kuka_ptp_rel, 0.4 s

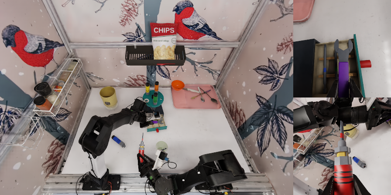R joints 100 102 35 64 66 57, 91 87 168, 83 56 -2, 31 -49 -82, 26. L joints -30 104 66 -19 28 52, 340 22 76, 18 -63 -76, -98 -7 -18, 15. Camera -131 57 885, 65 0 -76, 0 -100 0

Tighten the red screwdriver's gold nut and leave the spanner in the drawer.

R: PTP_REL {A1 -0.02, A2 -0.29, A3 -0.02, A4 0.14, A5 -0.13, A6 -0.05}
R: GRIP(0.0)
L: PTP_REL {A1 -0.05, A2 0.09, A3 0.02, A4 -0.04, A5 0.08, A6 -0.13}
L: GRIP(0.0)
